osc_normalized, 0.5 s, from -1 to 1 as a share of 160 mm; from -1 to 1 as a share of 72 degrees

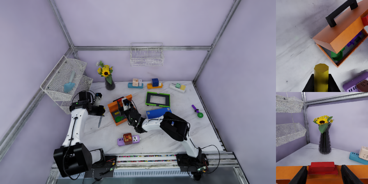R 357 172 193, 87 49 10, 49 -87 0, 57. L 287 306 175, 43 -26 -87, -22 -96 18, 20. Camera -128 63 874, 64 -1 -77, -2 -100 0

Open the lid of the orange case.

[0.013, 0.022, 0.004, 0.002, -0.002, -0.002, -0.26, 0.000, 0.000, 0.000, 0.000, 0.000, 0.000, 0.89]
